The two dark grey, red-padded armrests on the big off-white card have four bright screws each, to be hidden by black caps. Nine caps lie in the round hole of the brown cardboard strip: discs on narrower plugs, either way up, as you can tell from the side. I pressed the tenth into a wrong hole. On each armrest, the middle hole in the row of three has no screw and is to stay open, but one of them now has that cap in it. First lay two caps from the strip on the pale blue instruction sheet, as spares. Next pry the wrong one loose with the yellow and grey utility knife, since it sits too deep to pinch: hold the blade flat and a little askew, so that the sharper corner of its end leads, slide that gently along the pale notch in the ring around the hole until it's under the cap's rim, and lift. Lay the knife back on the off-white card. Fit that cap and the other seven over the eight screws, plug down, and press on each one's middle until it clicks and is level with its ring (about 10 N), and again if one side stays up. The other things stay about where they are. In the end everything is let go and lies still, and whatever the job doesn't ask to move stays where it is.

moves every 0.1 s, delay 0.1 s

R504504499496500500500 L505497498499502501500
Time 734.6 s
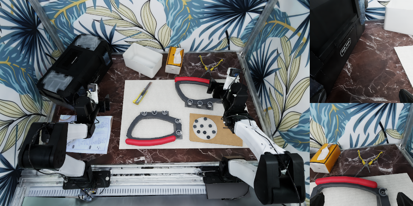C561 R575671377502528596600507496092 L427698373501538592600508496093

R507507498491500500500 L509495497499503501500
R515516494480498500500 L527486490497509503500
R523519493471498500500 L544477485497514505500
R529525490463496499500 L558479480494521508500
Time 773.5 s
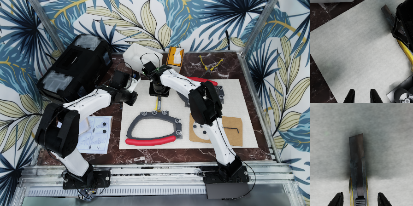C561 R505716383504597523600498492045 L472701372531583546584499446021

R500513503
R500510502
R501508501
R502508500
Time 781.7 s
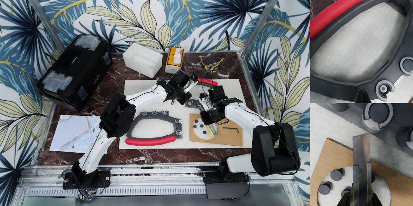C561 R563713345491597523593500536027 L541709378550578537560499420000

R499506506 L497516498499500502500
R499505506 L496517497498500503500
R499503506 L495518496498500503500
R498502505 L495518496497500503500
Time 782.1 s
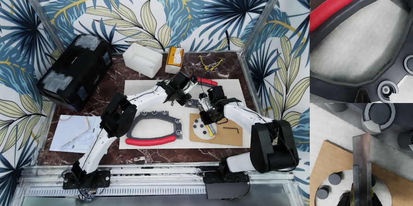C561 R562714346491597522593501536027 L541711378549579537561499420000

R498501505 L495515496498500503500
R498500505 L495514496498500503500
R499501505 L496513496498500502500
R499500505 L496512496498500502500
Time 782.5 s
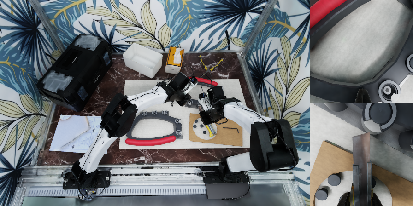C561 R562715346491597521593501536027 L541712377549579537561499421000

R499499505 L496512496498500502500
R500498503 L496512496498500502500
L496511497
L496510497
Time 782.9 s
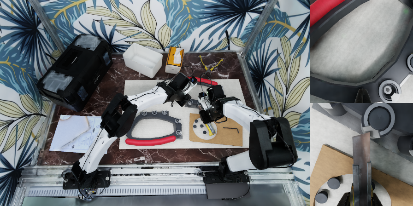C561 R562715347491597522593501536027 L541712377549579537561499421000

L496510496498500502500
L495510496498500503500
L495510495497500503500
L494510495497500503500
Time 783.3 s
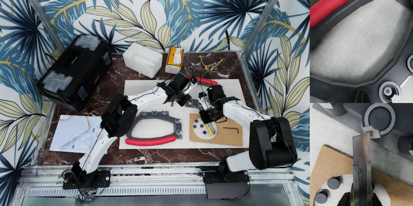C561 R562715347491597522593500536027 L541712378550578537561499421000

L494510495497500503500
L495510495497500503500
L494510495497500503500
L494510495497500504500
